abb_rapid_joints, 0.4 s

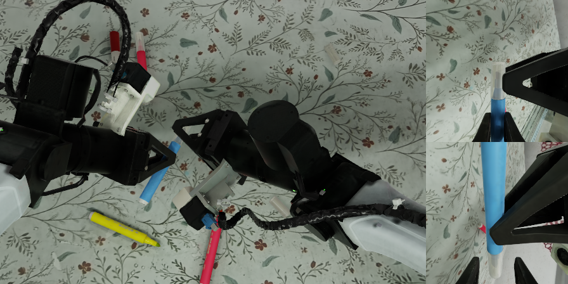R joints 35 96 45 20 -17 -97, 339 -6 121, 52 71 -48, 30 37 88, 35. L joints -25 105 73 -37 40 -5, 312 36 121, -3 -70 -72, -47 -62 62, 14. Camera 154 -6 750, 26 -5 -97, -17 -99 0
T_ROB_R: MoveAbsJ [34.9,96.1,44.5,20.0,-16.7,-97.2], vmax, fine, tool0;
T_ROB_R: g_MoveTo 35.4;
T_ROB_L: MoveAbsJ [-25.0,104.7,72.9,-37.4,39.8,-4.9], vmax, fine, tool0;
T_ROB_L: g_MoveTo 14.0;

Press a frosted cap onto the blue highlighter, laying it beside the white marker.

T_ROB_R: MoveAbsJ [35.6,87.4,42.1,10.5,-10.6,-94.2], vmax, fine, tool0;
T_ROB_R: g_MoveTo 36.3;
T_ROB_L: MoveAbsJ [-23.2,106.0,75.2,-36.1,31.3,-6.9], vmax, fine, tool0;
T_ROB_L: g_MoveTo 0.0;
